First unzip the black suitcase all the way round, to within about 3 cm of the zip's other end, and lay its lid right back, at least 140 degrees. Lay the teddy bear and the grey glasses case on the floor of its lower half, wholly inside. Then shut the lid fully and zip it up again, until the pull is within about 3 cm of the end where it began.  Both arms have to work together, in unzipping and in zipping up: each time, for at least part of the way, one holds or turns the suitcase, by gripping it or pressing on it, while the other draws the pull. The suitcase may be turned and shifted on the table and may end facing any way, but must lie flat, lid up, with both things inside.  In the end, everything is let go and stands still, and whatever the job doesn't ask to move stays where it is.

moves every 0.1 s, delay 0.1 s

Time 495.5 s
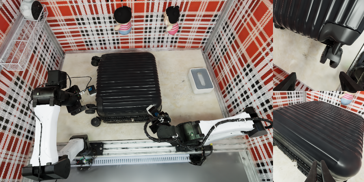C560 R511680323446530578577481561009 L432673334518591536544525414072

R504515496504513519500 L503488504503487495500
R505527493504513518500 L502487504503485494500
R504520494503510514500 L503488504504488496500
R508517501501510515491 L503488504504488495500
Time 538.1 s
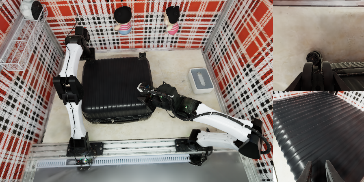C560 R500675341428549549551489585027 L423691420496592539600501507044

R472476498509516509500 L503500500
R476477499509518511500 L503500500
R475478495510519512500 L503500500
R469480487510519513500 L502500500
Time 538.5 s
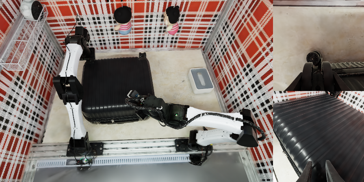C560 R491676335433547558557483580027 L423691420496592539600501507044

R474481491509516512500 L502500500
R478484494508518514500 L503500500
R479487491508519515500 L503500500
R474492484508519516500 L503500500
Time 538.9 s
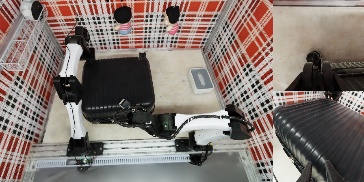C560 R483678328438540567565478573027 L423691420496592539600501507044

R478492487507516515500 L502500500
R482496491506516516500 L503500500
R483500493505517518500 L503500500
R479508489505517519500 L503500500
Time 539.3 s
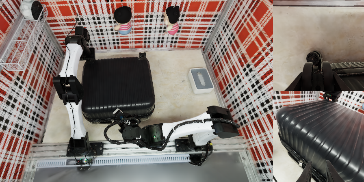C560 R476683321443533576573477564027 L423691420496592539600501507044

R482506490504513516500 L503500500
R485508493503513517500 L502500500
R487509495503514519500 L502500500
R486517493503514519500 L503500500
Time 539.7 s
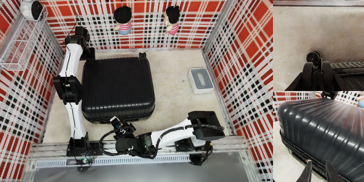C560 R471692317448526582580480557027 L423691420496592539600501507044

R489516493502512515500 L503500500
R492512497501510515496 L502500500
R493505501501509516500 L503500500
R493506503500509515500 L503500500
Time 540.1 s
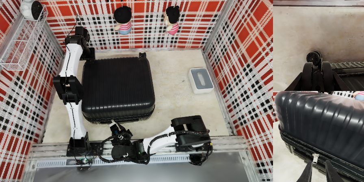C560 R468701315453521586585485550025 L423691420496592539600501507044

R494509503500508512500 L502500500
R495506503500507510500 L503500500
R496504503501506510500 L503500500
R497503503501506509500 L502500500
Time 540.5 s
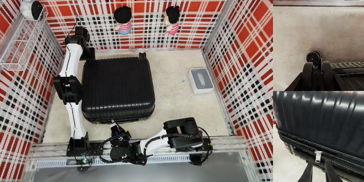C560 R467705315455519587588490547024 L423691420496592539600501507044

R497503503501506508500 L503500500
R498504503501506507500 L503500500
R497504503501506507500 L503500500
R497502503501505506500 L502500500
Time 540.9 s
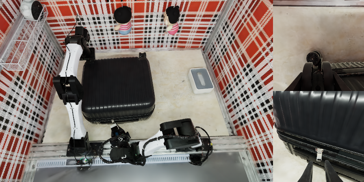C560 R467708315456518588589493546024 L423691420496592539600501507044

R498500503501505506500 L503500500
R499497503501504505500 L503500500
R499496502501504505500 L503500500
R499497502501504505500 L502500500
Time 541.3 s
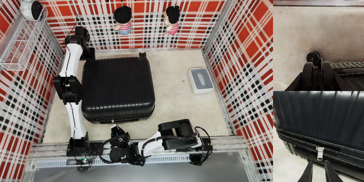C560 R466709315456517588589494545024 L423691420496592539600501507044

R499497502501504504500 L503500500
R499498502501503504500 L502500500
R500499501501502502500 L502500500
L502500500
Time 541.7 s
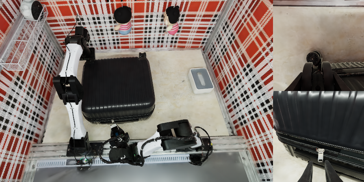C560 R466708316458515589590497543024 L423691420496592539600501507044

L503500500
L503500501
L503500500
L503500500
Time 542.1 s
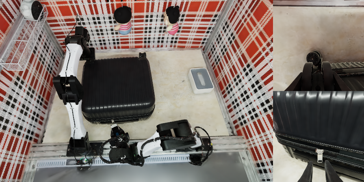C560 R466708316459514590591498542024 L423691420496592539600501507044

R499502505 L503500500
R498502509 L502500500
R497502511 L502500500
R497503511 L503500500
R497503507 L502500500
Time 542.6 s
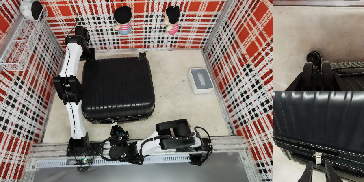C560 R466708318460514591591498540024 L423691420496592539600501507044

R496504506499497499500 L502500500
R495504506499497498500 L503500500
R495504507499497498500 L502500500
R495504505499497498500 L502500500
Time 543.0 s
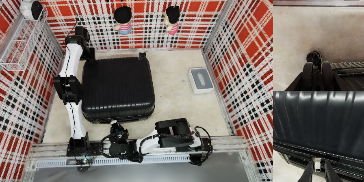C560 R465708321460514591592499540024 L423691420496592539600501507044

R495503502499497499500 L502500500
R495503500499497499500 L502500500
R496502500499497499500 L502500500
R496502500 L502500500
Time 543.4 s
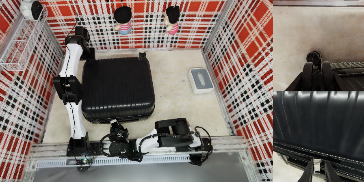C560 R465708322460514591591498540024 L423691420496592539600501507044

R496502501 L503500500
R497502500 L502500500
R498501501 L502500500
L502500500
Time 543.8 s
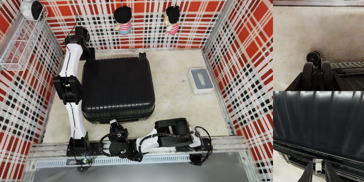C560 R464708321459515590591498542024 L423691420496592539600501507044

L502500500
L502500500
L503500500
L502500500
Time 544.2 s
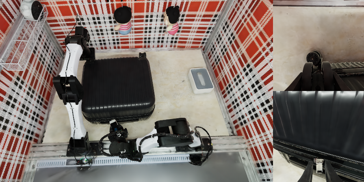C560 R464709321458515589590498543024 L423691420496592539600501507044

R501500501500500500477 L502500500
R501500501500501500477 L503500500
R501500500500501500491 L503500500
R501500499500501500493 L502500500
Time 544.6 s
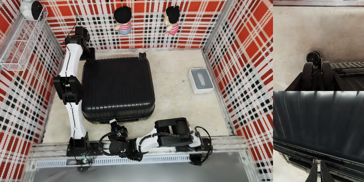C560 R464709322458515589590498543008 L423691420496592539600501507044

R501500499500501500493 L502500500
R501500499500500500493 L502500500
L502500500
L502500500
L503500500
L502500500
R511500502502504498493 L502500500
R521500505503507496493 L502500500
R531500507503508497493 L502500500
R541501507503509497493 L502500500
R549500507503509497493 L502500500
R552499508503509497493 L502500500
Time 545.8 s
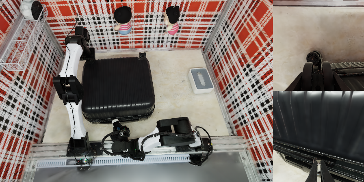C560 R468709322458516589590499543008 L423691420496592539600501507044

R553499508504509497493 L502500500
R554499508504509498493 L502500500
R553498507504508498493 L502500500
R552498507504507498493 L502500500
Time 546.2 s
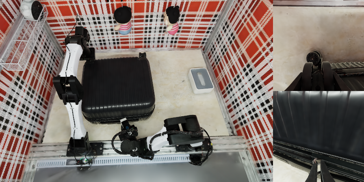C560 R478709323457517589590499544008 L423691420496592539600501507044

R543498507504504499493 L502500500
R535498506504500499493 L502500500
R534498506503499498493 L502500500
R536498507502499497493 L502500500
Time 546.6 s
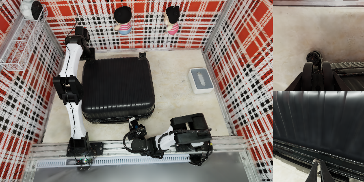C560 R488709324455515588589499546008 L423691420496592539600501507044

R530498507502501496493 L502500500
R528500507502504497493 L502500500
R526501507503507497493 L502500500
R529501507503509496493 L502500500
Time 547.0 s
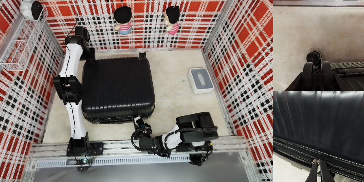C560 R493709324451516586587499549008 L423691420496592539600501507044

R530502507503510496493 L502500500
R531503507503511495493 L502500500
R532503508503512495493 L502500500
R530503508503512495493 L503500500
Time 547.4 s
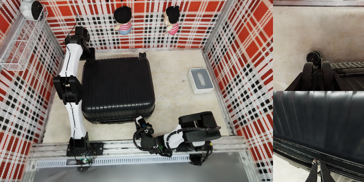C560 R495709325452517586587499549008 L423691420496592539600501507044

R531500507503512497493 L503500500
R530497505503511499493 L502500500
R529497505503511499493 L502500500
R526497505503510499493 L502500500
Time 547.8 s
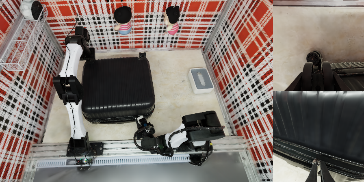C560 R497709325453518586588499548008 L423691420496592539600501507044

R523497505504510500493 L502500500
R522497504504509500493 L502500500
R521497504504509500493 L502500500
R520497504504509500493 L503500500
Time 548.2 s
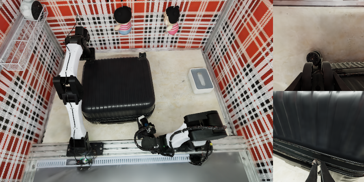C560 R499709325454519587588499547008 L423691420496592539600501507044

R520497504504509500493 L502500500
R520497504504509500493 L502500500
R524500505504511496493 L502500500
R529503506503513493493 L502500500
R532504507503513491493 L503500500
R534504507502512490493 L502500500
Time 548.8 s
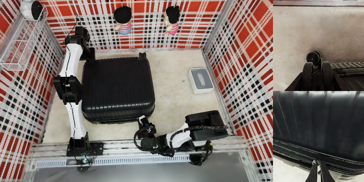C560 R500709325457520588590499544008 L423691420496592539600501507044

R534504506501508490493 L502500500
R533505506500504489493 L502500500
R527504504500497490493 L502500500
R521502502499491490493 L502500500
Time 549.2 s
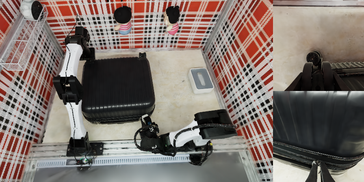C560 R505709326460524588591499541008 L423691420496592539600501507044

R517504500499485489493 L502500500
R514506498499480488493 L502500501
R516507498499479488493 L503500502
R517509497499479487493 L503500503501503500490
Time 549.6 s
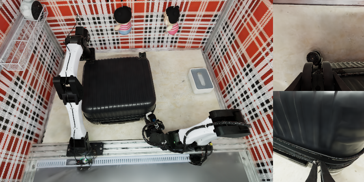C560 R510709327450530582585499552008 L423691419495592538600502509044

R516509496499480487493 L503500505502504500490
R515510495499480487493 L503500508503506500490
R514511495499481487493 L502500509503506500490
R514512495498482487493 L500499511504507501490
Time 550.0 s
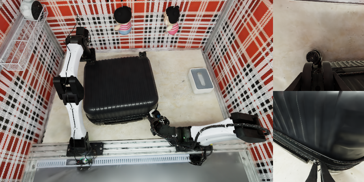C560 R514709328439536571575499566008 L424691417495593536599501512044

R513512496498484488493 L499499512504507501490
R514512497498486489493 L498499513504508502490
R512511499499487492493 L497499513505508502490
R512510501500488495493 L496499514505508503490
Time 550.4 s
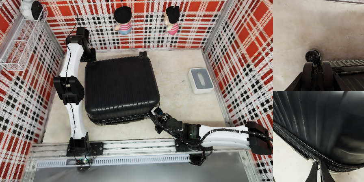C560 R517709329432541561566499575008 L425691416496594535599499514044

R510509503501489497493 L496499515505509503490
R509506506502490499493 L496499516506510504490
R509503509503492500493 L496499517506510504490
R510499512503494501493 L496499517506510504490
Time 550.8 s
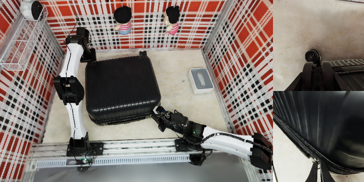C560 R518709329424541551555499583008 L425691416496594534599498515044

R511497517504497502493 L496499517506510504490
R510495520506499504493 L496499517506511504490
R509494522507499505493 L496499517506511504490
R509492526509500506493 L496499517506512504490
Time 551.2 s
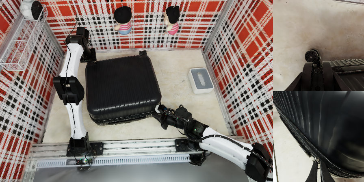C560 R519709331418539542545500589008 L425691416496594534599498516044

R510492528509501506493 L496499516506511504490
R511491529510502506493 L497499514505511504490
R512490529510502505493 L497499512504511504490
R513490530510502504493 L498500511504511504490
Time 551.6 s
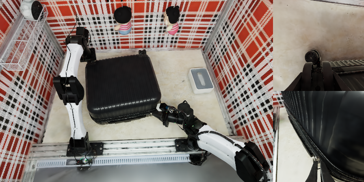C560 R519709333411534531533500594008 L424691417496593536599498516044

R513490531511502503493 L498499510503511504490
R513489533511502502493 L498499510503511504490
R514489536511502501493 L498499510503511504490
R514489538511501500493 L498499510503511504490
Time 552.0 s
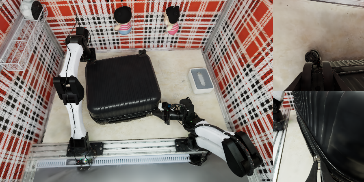C560 R520709333406528519520500598008 L424691418496593536599498516044

R513489544511503501493 L498499509503511504490
R512490549511505501493 L499499508503512505490
R512490554511512502493 L500499507503512505490
R513490559510519501493 L500500506503512505490
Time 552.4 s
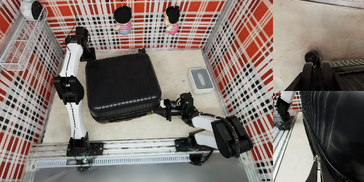C560 R521709336403523507507501600008 L424691419496593537599497517045

R513491558510523499493 L501500505502512505490
R513491561509526499493 L501500504502512505490
R514491564509529499493 L502500503501512505490
R514490565509530500493 L502500501500512505490
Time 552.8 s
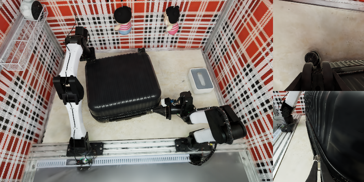C560 R520709337402517503503502600008 L423690420496592539599497517045

R515491565509531500493 L503500499499512505490
R514491561507529500493 L504500497499512504490
R512491559506528500493 L504500496498512504490
R513493561504527499493 L504500496498512504490
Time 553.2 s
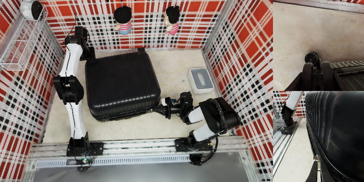C560 R519709338401513503503502600008 L423690421496592540599497517045

R513494564502526497493 L504500496498512505490
R513495566501524496493 L505500496498512505490
R513495568500524496493 L504500496498512505490
R513495567500525496493 L505500495498512505490
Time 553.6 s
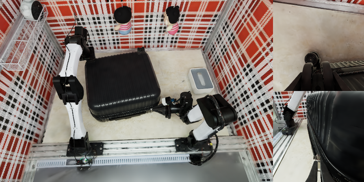C560 R519709339401511500501502600008 L422690421496591540598497517045

R512495564500526495493 L506500495498513505490
R512495563501527495493 L507500495498513505490
R512495562501527495493 L507500494498513505490
R512495562501527495493 L508500494498513505490
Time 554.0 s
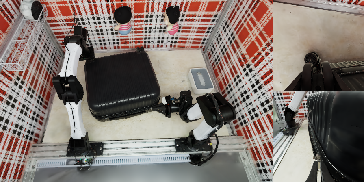C560 R519709340401510499499503600008 L422690421496591541598496518045

R512495562501527495493 L507500494498513505490
R512495562501527495493 L507500494498513505490
R512495562501527495493 L507500494498513505490
R509497547501521496493 L507500495498513505490
R506498532500514497493 L507500494498513505490
R506498531500514497493 L507500494498513505490
R504499517500507498493 L507500494498513505490
R501500503500501500493 L507500494498513505490
R501501501 L507500494498513505490
R501501501500501500514 L507500494498513505490
R502501500 L507500494498513505490
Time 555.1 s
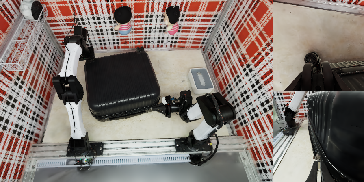C560 R519709340401510498499502600008 L422690421496591541598496518045

R504501499 L507500494498513505490
R505501503500504499493 L507500494498513505490
R513500501500508498493 L507500494498513505490
R520499497500511497495 L507500494498513505490
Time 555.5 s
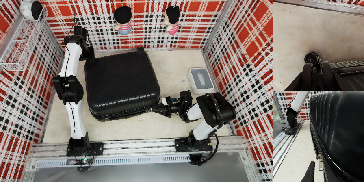C560 R520709339400510498498502600015 L422690421496591541598496518045

R517499495501509497500 L507500494498513505490
R507500492500504496500 L508500494498513505490
R502505492497503494500 L507500494498513505490
R501506492497504493500 L507500494498513505490
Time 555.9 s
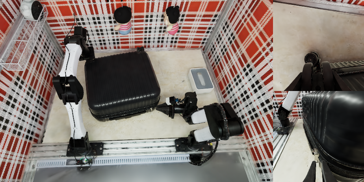C560 R525707340401513510510500600013 L422690421496591541598496518045

R500504492497505492500 L507500494498513505490
R499506492496507491500 L507500494498513505490
R500507491495510489500 L507500494498513505490
R501508491494512489500 L507500494498513505490
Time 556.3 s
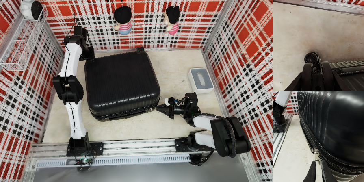C560 R525707340404520517517498599013 L422690421496591541598496518045

R502510491492515488500 L507500494498513505490
R502514492489517489500 L507500494498513505490
R503515494488518489500 L507500494498513505490
R505517496488520491500 L507500494498513505490
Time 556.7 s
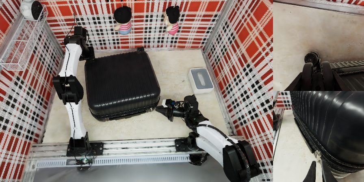C560 R524705338409529529528494596013 L422690421496591541598496518045

R506516498489521493500 L507500494498513505490
R506514499490520495500 L507500494498513505490
R506512501491520496500 L507500494498513505490
R506509503493520497504 L507500494498513505490
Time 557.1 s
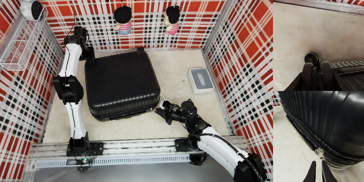C560 R524706336416537541542496591013 L422690421496591541598496518045

R506508503495520498500 L507500494498513505490
R506505505497520500500 L507500494498513505490
R506503506498521501500 L507500494498513505490
R505502507499521502500 L507500494498513505490
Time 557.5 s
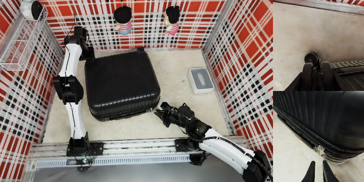C560 R524708334424542550555498584016 L422690421496591541598496518045

R505500507500521502500 L507500494498513505490
R505498509502522504500 L507500494498513505490
R505496510503522505500 L507500495498513505490
R503492511505522508500 L507500494498513505490
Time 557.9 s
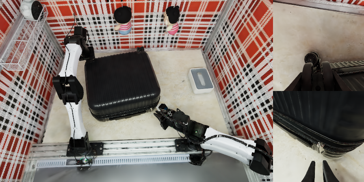C560 R524710334434545560566497575016 L422690421496591541598496518045

R503489511506523509500 L507500494498513505490
R502487511508523511500 L508500494498513505490
R501485510509524512500 L507500494498513505490
R501483511511524514505 L507500494498513505490
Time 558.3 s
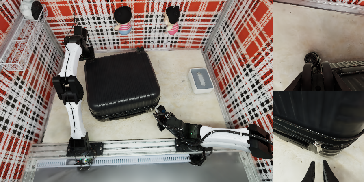C560 R523712334446543572578493563016 L422690421496591541598496518045

R501481510513524516505 L507500494498513505490
R502479510511518516500 L507500494498513505490
R502478508508513516500 L507500494498513505490
R503478506505508516500 L507500494498513505490
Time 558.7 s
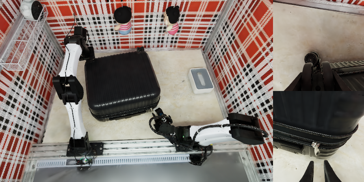C560 R523712336458535584587488548020 L422690421496591541598496518045

R501484503503505512500 L507500495498513505490
R501490500501502508500 L507500494498513505490
R501493499501501506500 L507500494498513505490
R500495499500501505500 L507500494498513505490
